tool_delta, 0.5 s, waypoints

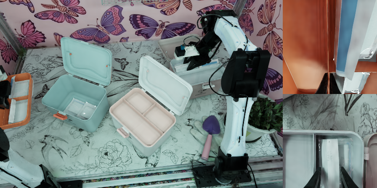R 201 649 584, -41 91 -4, -28 -8 96, 30. L -462 586 342, 0 100 -1, 97 0 24, 2. Camera 782, 0 83 56, 100 0 0

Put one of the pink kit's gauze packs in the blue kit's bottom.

R501492500501500501470 L500501500500500498498
